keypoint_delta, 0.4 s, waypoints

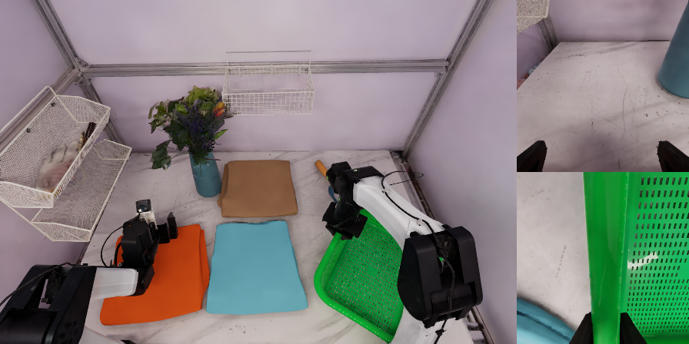R 212 710 379, 3 100 -1, 83 -3 -55, 20. L -343 717 449, -17 34 92, 99 7 15, 93. Camera 807, -2 75 66, 100 3 0

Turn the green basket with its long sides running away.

R466501451501499483489501514 L500500500
